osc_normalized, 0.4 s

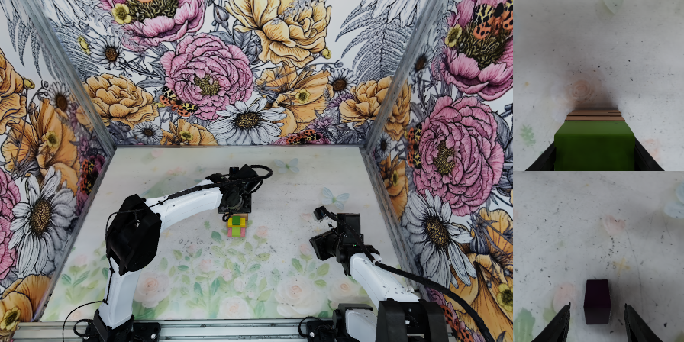R 265 -274 58, 58 21 -79, 38 -93 3, 52. L 380 2 87, 44 -2 -90, 0 -100 2, 60. Camera -139 -58 884, 65 -1 -76, -1 -100 0

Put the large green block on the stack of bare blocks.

[0.007, 0.001, -0.113, -0.011, 0.085, 0.004, -0.13, 0.003, 0.001, -0.057, 0.017, 0.015, -0.001, 0.58]
